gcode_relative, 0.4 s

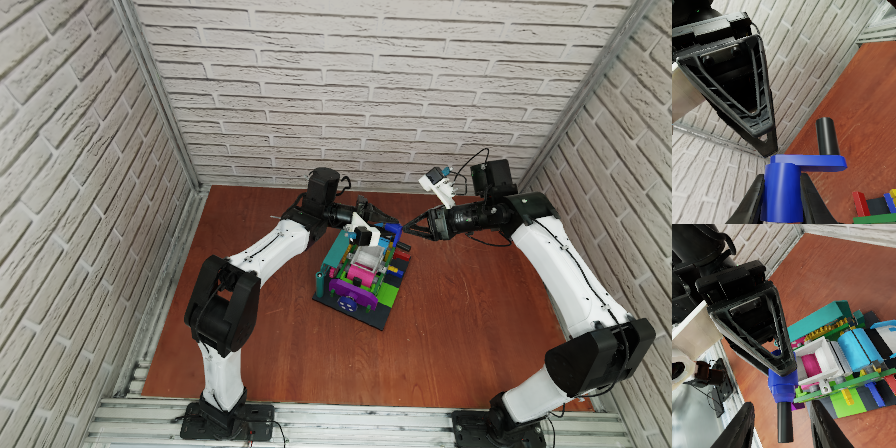R 347 -88 316, 20 81 -55, 66 -53 -54, 41. L 361 -46 295, -10 -99 -12, -52 16 -84, 24. Camera -111 93 905, 61 -2 -79, 2 -100 4

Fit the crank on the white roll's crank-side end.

T1 G91 G1 X4.0 Y10.1 Z-6.2 A0.4 B-0.2 C0.5 S41.6
T2 G91 G1 X0.1 Y-0.6 Z1.0 A-0.1 B-0.2 C-0.1 S11.7
